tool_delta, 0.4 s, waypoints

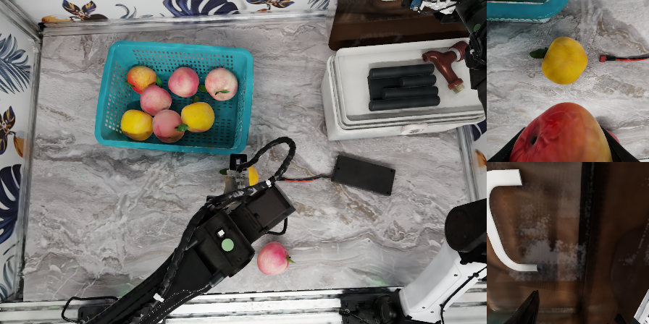R 378 509 456, -5 32 94, -2 -95 32, 61. L -23 646 23, 1 96 27, 100 0 -5, 67. Camera 787, -2 98 18, 100 2 0

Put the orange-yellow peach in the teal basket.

R502481504506501501499 L500500500501501500459
